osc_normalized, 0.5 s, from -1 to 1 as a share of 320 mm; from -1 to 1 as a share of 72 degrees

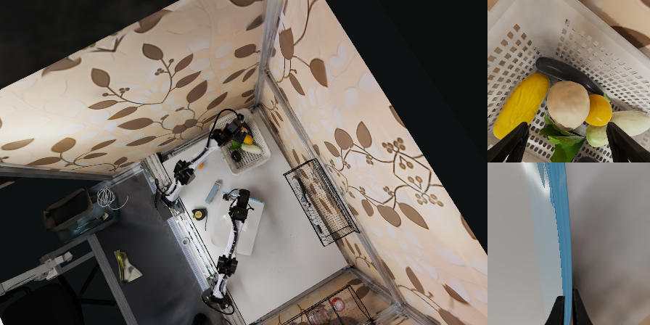R 392 110 18, 23 24 -94, 65 68 33, 8. L 551 453 110, 45 12 -89, 51 -85 15, 83. Camera 421 165 1404, 5 9 -99, 87 -49 0

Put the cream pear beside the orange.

[0.004, 0.003, 0.002, 0.004, -0.006, 0.000, 1.00, 0.059, 0.016, -0.145, 0.005, 0.010, 0.003, -0.79]
